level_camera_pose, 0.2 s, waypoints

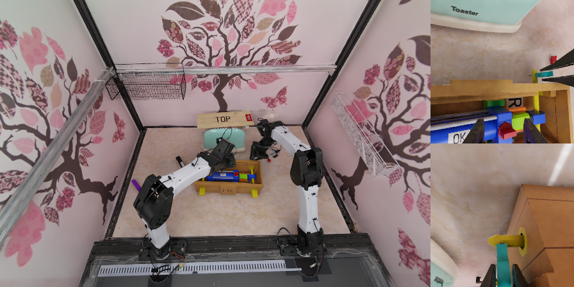R 197 797 542, -38 92 -10, 9 -7 -99, 17. L 65 735 486, 38 77 52, 91 -42 -3, 37. Camera 888, -1 77 64, 100 1 0
R549699385462592490509493401017 L516684372538577552591458497037

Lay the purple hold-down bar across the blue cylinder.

R550696386461592491509494401016 L506684374531578554593463500038
